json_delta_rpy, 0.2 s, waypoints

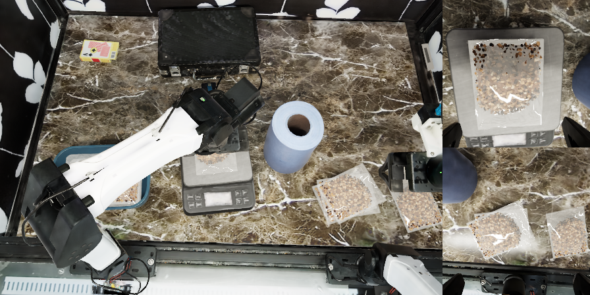R 178 -306 238, 27 4 -96, 7 -100 -2, 93. L 264 72 141, 24 0 -97, 13 -99 3, 94. Camera -1 53 821, 35 0 -94, 3 -100 1

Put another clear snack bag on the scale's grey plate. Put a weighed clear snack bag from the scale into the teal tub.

{"right": {"position": {"x": -19.8, "y": -104.5, "z": -78.3}, "rotation": {"roll": -3.3, "pitch": -1.4, "yaw": 10.7}, "grip": 1.00}, "left": {"position": {"x": 2.3, "y": 2.1, "z": -8.1}, "rotation": {"roll": 2.4, "pitch": 0.0, "yaw": 0.0}, "grip": 1.00}}
